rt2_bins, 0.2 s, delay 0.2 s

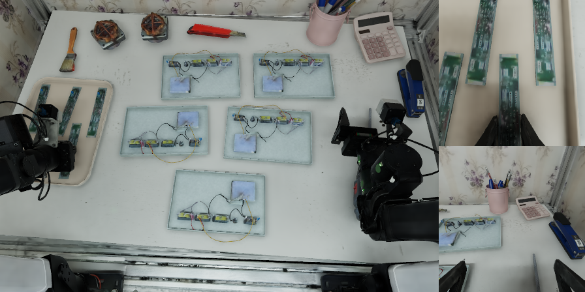R 351 -312 128, 98 -12 -14, -12 -99 2, 95. L 320 381 17, 58 -1 -82, -2 -100 0, 23. Camera 5 -5 718, 42 1 -91, 0 -100 -1

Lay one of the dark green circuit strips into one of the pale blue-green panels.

0 128 128 128 128 128 128 0 127 127 146 127 130 128 220
